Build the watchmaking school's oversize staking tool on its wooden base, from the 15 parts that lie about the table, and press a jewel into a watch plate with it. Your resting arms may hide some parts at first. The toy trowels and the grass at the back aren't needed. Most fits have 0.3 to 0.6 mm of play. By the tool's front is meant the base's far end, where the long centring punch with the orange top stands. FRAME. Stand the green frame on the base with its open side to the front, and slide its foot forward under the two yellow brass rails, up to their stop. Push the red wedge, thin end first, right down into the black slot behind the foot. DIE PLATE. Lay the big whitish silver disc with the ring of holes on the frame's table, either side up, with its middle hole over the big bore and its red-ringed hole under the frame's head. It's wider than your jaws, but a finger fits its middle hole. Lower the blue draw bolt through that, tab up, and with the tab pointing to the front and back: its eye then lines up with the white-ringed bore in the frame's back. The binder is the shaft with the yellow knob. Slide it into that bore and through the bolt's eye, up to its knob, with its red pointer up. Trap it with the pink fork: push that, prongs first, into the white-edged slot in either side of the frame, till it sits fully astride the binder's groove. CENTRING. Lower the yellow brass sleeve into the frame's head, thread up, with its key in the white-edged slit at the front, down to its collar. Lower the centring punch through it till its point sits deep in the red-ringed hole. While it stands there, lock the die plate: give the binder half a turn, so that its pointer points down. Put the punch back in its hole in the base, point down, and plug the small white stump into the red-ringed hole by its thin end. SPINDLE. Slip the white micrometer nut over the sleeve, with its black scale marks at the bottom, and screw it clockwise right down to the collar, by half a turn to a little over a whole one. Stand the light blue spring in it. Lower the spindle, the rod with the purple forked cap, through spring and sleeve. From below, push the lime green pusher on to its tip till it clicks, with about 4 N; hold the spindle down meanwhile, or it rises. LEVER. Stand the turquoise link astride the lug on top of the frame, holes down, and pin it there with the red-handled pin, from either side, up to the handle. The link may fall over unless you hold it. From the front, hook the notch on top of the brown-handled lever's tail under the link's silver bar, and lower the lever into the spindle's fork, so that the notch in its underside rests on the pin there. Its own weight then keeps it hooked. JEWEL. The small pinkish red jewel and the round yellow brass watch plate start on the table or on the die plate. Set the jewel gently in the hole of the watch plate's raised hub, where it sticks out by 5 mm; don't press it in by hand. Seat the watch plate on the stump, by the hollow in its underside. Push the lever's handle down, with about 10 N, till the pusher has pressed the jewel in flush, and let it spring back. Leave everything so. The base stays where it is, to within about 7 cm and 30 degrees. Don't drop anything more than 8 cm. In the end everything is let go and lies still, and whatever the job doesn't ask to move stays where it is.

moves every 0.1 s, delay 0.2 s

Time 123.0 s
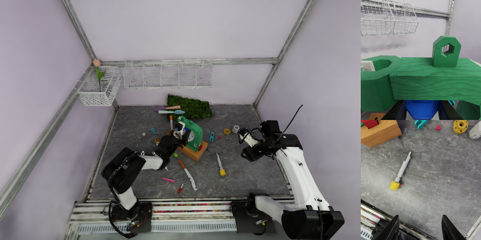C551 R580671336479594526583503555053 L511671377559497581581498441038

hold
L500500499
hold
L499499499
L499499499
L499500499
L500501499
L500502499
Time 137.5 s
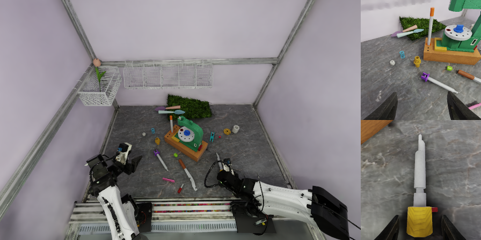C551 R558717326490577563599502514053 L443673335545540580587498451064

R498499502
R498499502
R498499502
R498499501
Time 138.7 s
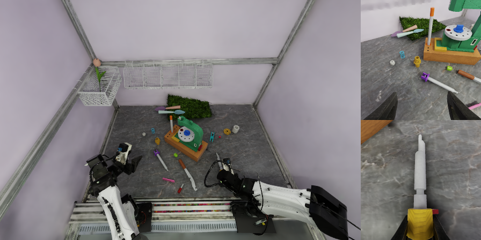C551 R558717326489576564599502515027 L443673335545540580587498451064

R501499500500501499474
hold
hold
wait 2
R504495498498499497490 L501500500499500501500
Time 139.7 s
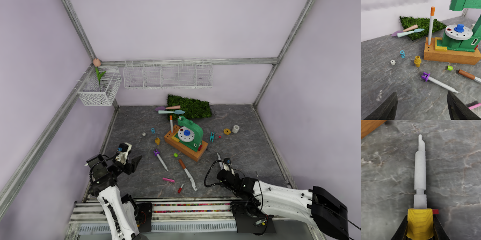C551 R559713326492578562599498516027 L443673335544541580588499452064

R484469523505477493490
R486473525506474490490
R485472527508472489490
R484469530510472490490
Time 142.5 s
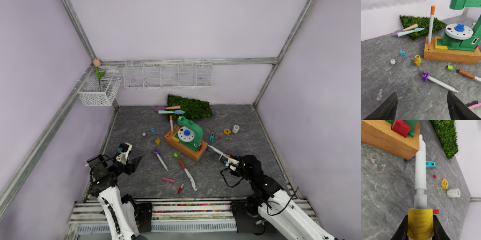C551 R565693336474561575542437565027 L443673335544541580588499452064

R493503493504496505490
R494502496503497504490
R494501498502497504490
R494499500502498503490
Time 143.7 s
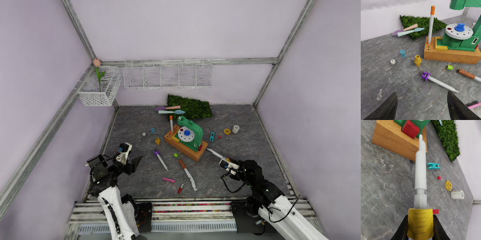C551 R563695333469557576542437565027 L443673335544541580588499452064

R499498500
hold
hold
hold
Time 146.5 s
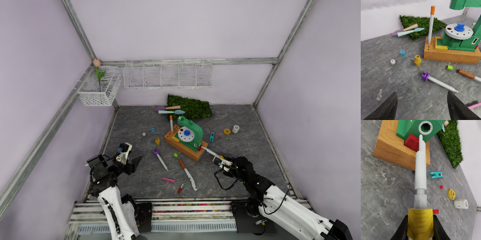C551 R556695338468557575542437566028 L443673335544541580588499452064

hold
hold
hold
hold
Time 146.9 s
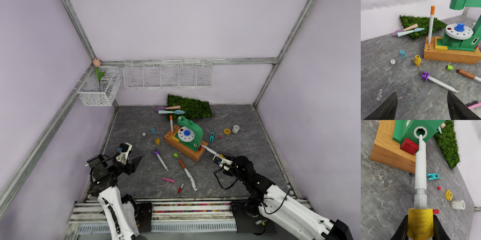C551 R555694338468557576542437565028 L443673335544541580588499452064

R499500501
R497499503500500500490
R495498504
R494497505
R494497505
R494497505
R493497505502501502490
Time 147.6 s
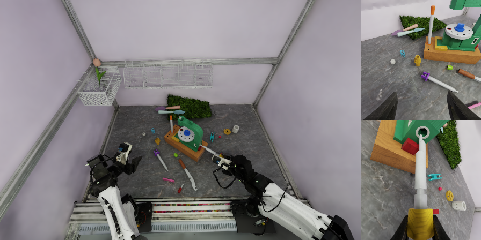C551 R554695339468558575541437566028 L443673335544541580588499452064

R493496504502501503490
R494495504502501503490
R495497503
R496498502
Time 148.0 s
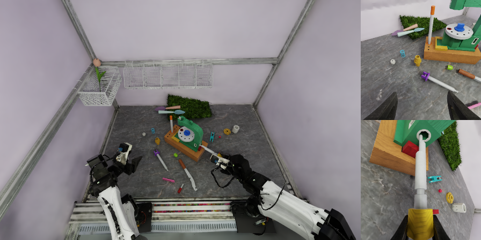C551 R552695340469558575540436566028 L443673335544541580588499452064

R497498502
R497498503
R497498503
R496498502
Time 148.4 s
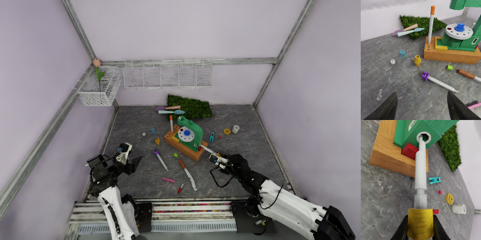C551 R552695341469558575540436566028 L443673335544541580588499452064

R496498502
R496498501
R496498501
R497498502
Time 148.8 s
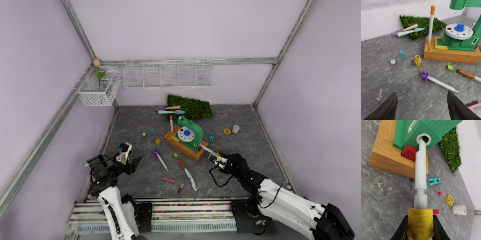C551 R551695341469558575540436566028 L443673335544541580588499452064

R497499502
R498499503
R498499503
R497498503
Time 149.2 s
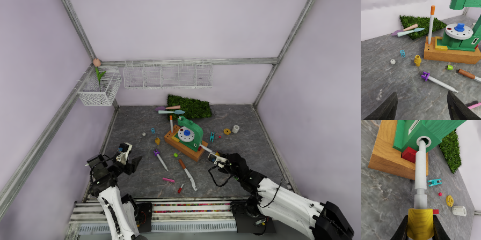C551 R550695342469557576540436565028 L443673335544541580588499452064

R496497503
R495497504
R494496505
R494497505
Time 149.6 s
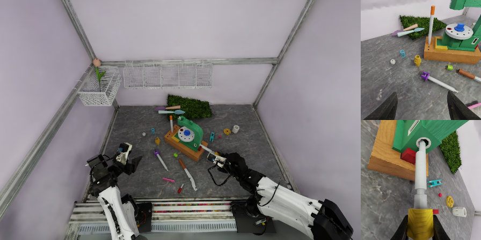C551 R549695343468558575540436566028 L443673335544541580588499452064

R495498505
R496498504
R497499504
R497498503
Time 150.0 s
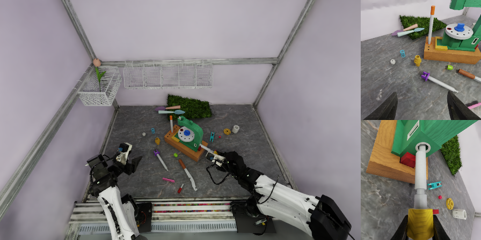C551 R548695344468558575540436566028 L443673335544541580588499452064

R496497503
R496497502
R496498502
R497499502
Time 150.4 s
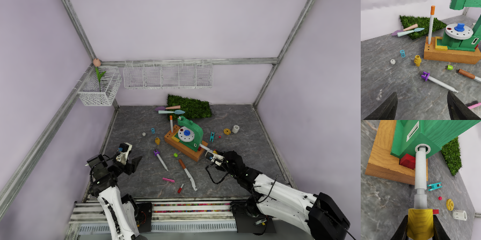C551 R547695345468558575540436566028 L443673335544541580588499452064

R498499502
R498498503
R498498503
R498498503
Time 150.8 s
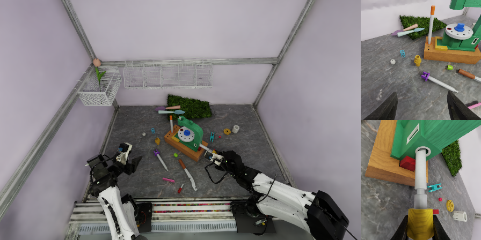C551 R546695345468558575540436566028 L443673335544541580588499452064

R499499502
hold
hold
hold
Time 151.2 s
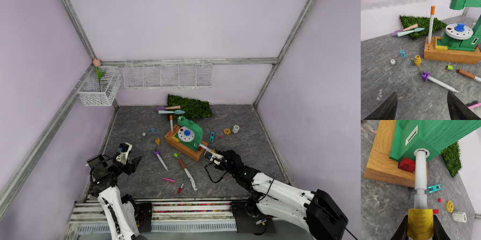C551 R546695346468557576540436565028 L443673335544541580588499452064

R499499501501501501490
R499498502502501500490
R498498502503501499490
R497497503504501498490
R497497503505501498490
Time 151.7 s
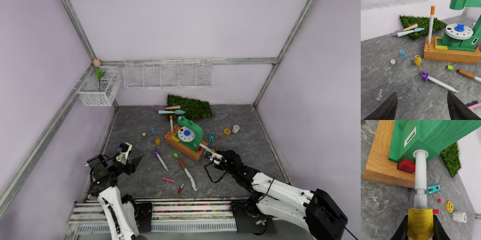C551 R545695346469557576541436565028 L443673335544541580588499452064

R498497504506501497490
R498497503506501497490
R498497503506500497490
R499497503506500497490
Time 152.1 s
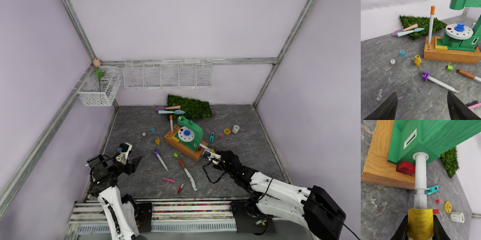C551 R544695347471555578540433562028 L443673335544541580588499452064

R499497503506500497490
R499497503507500497490
R499497503507500497490
R499497503507500497490
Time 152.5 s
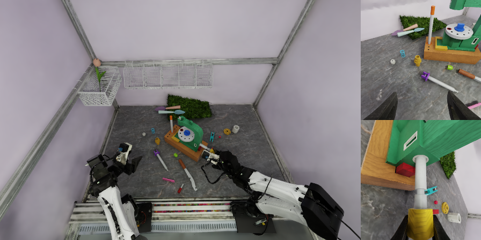C551 R543695347472553580538429560028 L443673335544541580588499452064

R499497502507500497490
R499497502507500497490
R499497502507500498490
R499497502506500498490
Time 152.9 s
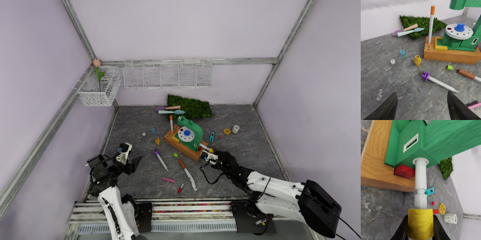C551 R542695348474551582536426558028 L443673335544541580588499452064

R499497502506500498490
R499497502506500498490
R499497502507500498490
R499498501507500498490
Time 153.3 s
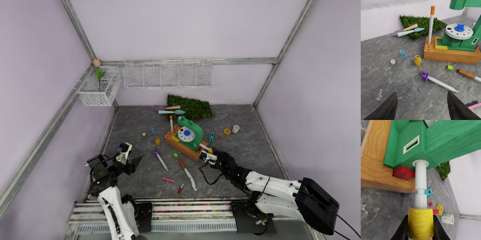C551 R542695349475549583534424555028 L443673335544541580588499452064

R499497501507500498490
R500497501506500498490
R500497501506500498490
R500497501506500498490
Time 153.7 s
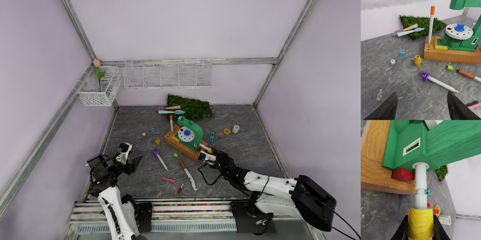C551 R541695349476547585532421552028 L443673335544541580588499452064

R499497501506500498490
R499497501506500498490
R500497501506500498490
R500497501506500498490
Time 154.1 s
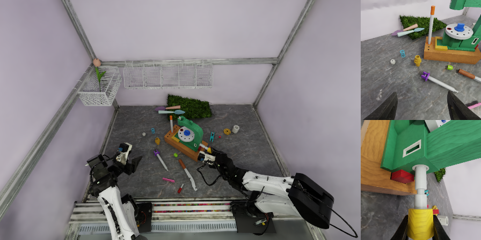C551 R540695350477545586531419550028 L443673335544541580588499452064

R500497501506500498490
R500497501506500498490
R500497500506500498490
R500497500506500498490
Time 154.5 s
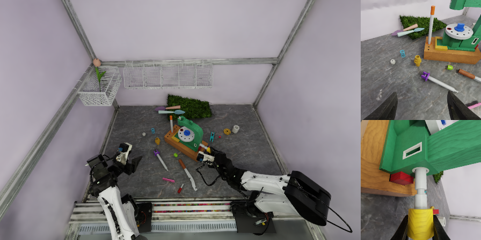C551 R539695350478542588528416547028 L443673335544541580588499452064

R500497500506500498490
R500496501506500498490
R500496501506500498490
R500496500506500498490
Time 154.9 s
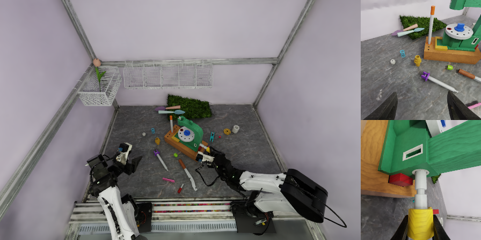C551 R539695351479540589527415545028 L443673335544541580588499452064

R500496500507500498490
R500496500507500498490
R499496501506500498490
R500496500505500499490
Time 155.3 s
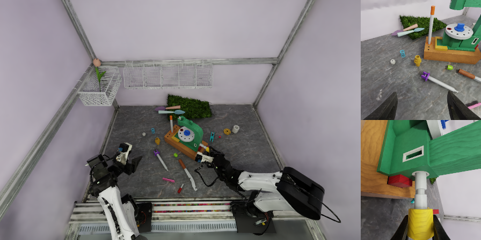C551 R538695351480537591524412541028 L443673335544541580588499452064

R501496500504500500490
R501496499503500500490
R501496499503500500490
R501496499503500501490
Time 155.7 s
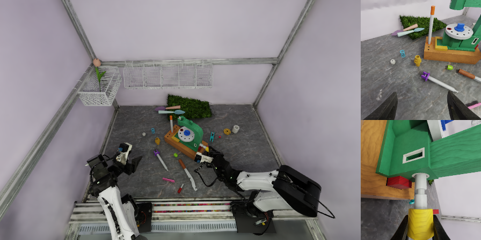C551 R538695352480536591524411540028 L443673335544541580588499452064

R501497499
R501497500
R500496500
R500496500
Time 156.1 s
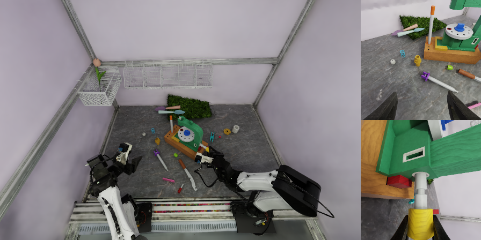C551 R538695351480535592523411539028 L443673335544541580588499452064

R500496500
R500497501
R500497501
R499497501
R499497501
R499497501
R499497501
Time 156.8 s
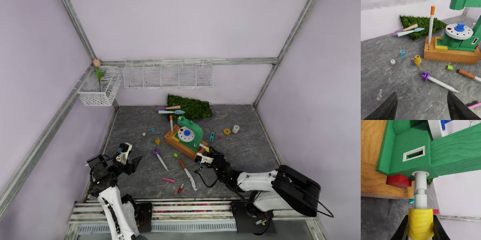C551 R539695351480534592523411538028 L443673335544541580588499452064

R499497501
R499497501
R499497501
R499497501
R499497501
R500497501
R499497501502500500490
R498497502
R498497502503500499490
R497497502504500499490
R497497502505500498490
R497497502505500498490
R496496502505500498490
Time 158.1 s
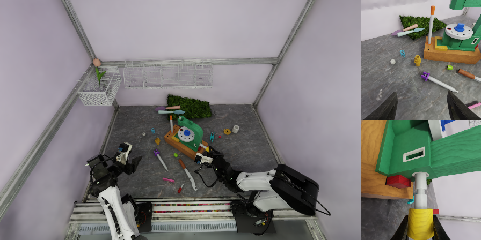C551 R538695352481532593521409536028 L443673335544541580588499452064

R496496503504500498490
R497497502504500498490
R497498502504500498490
R496499502503500498490
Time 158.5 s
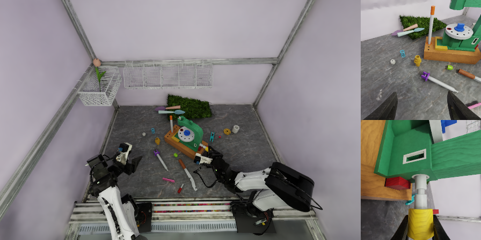C551 R538695352481530593519408534028 L443673335544541580588499452064

R496500502
R495500503
R494500504
R493500505
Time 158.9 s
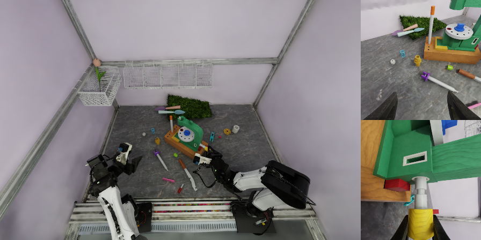C551 R537695352482528594519407531028 L443673335544541580588499452064

R491500506
R491499506
R491499506
R493500505
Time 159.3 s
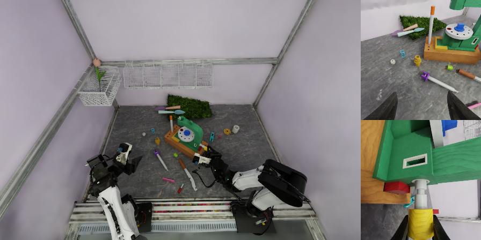C551 R536696353482527594519407531028 L443673335544541580588499452064

R492499505
R493500505
R493500505
R493500505
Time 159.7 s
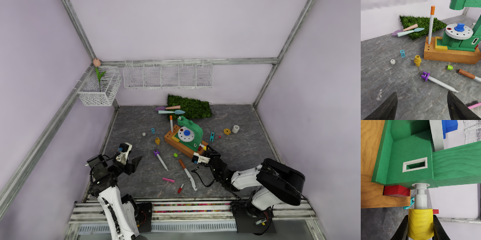C551 R535696354482527594519407531028 L443673335544541580588499452064

R493500505
R492499505
R492500505
R492500505
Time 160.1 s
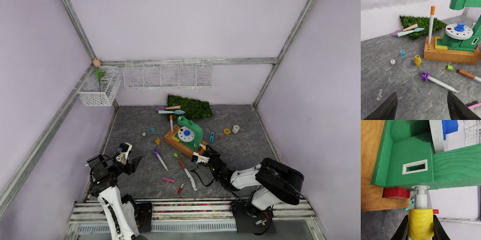C551 R535696354482527594519407531028 L443673335544541580588499452064

R492500505
R492500506
R492500506
R492500506
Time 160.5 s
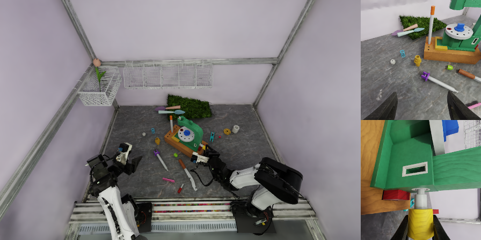C551 R534696355482527594518407531028 L443673335544541580588499452064

R492500506
R491500506
R490500507
R490500507
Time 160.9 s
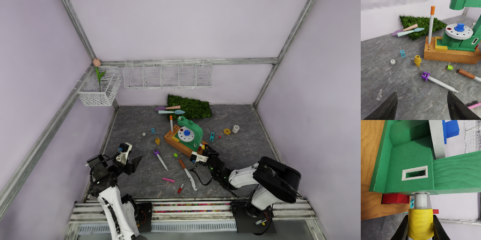C551 R533696356482527594518407530028 L443673335544541580588499452064

R490500507
R490500507
R491500506
R491500506
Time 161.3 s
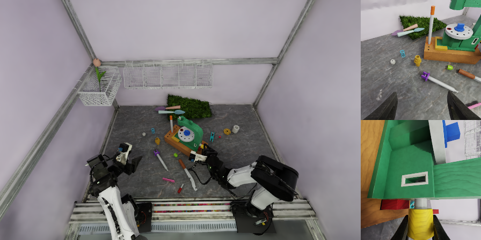C551 R531695357482527594518406530028 L443673335544541580588499452064

R491500506
R492500506
R493500505
R493500504
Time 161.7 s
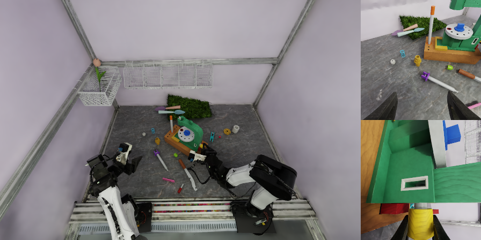C551 R530695357482527595518406530028 L443673335544541580588499452064

R494500504
R494500504
R495500503
R497500502
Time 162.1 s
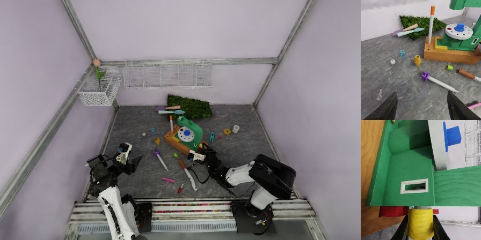C551 R529695358482527594518406531028 L443673335544541580588499452064

R498500501
R498500501
R498500501499499500516
R498500501499499500516
R498500501499499500514
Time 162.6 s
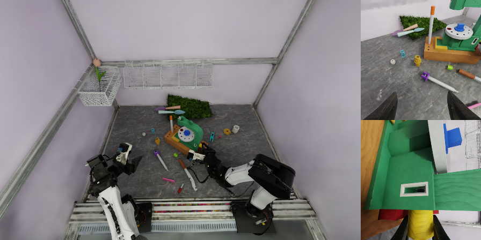C551 R529694358482526595519407530035 L443673335544541580588499452064

R502509498497499497500
R502508497498499497500
R502508497498499496500
R502507498498499496500
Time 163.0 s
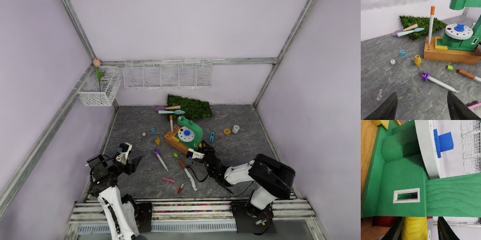C551 R528694359481526595521407530042 L443673335544541580588499452064

R503507498498500496500
R503507498498500496500
R502507497498500497500
R503507498498500497500
R503507498498500497500
R503507498498500497500
R502506498498500497500
R502505498
R502504499
R502503499
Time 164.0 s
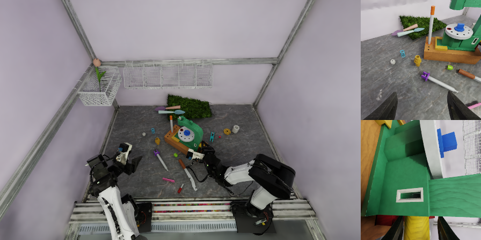C551 R528695359481528594519407531042 L443673335544541580588499452064

R501502499
R501502499
R501502499
R501502499
R501502499
R501502499
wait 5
R502501498 L505502497500505500500
R503501497 L510504494500509500500
R504500493500501499500 L517507490500516501495
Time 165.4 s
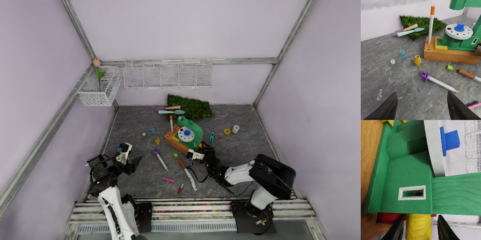C551 R529695358482528594519407531042 L443673335544541580588499452064

R504499489 L523510488500521501495
R505498486500502499500 L525511486500525501493
R506497485 L527511485501526502495
R505496483500502500500 L527511485501527502493
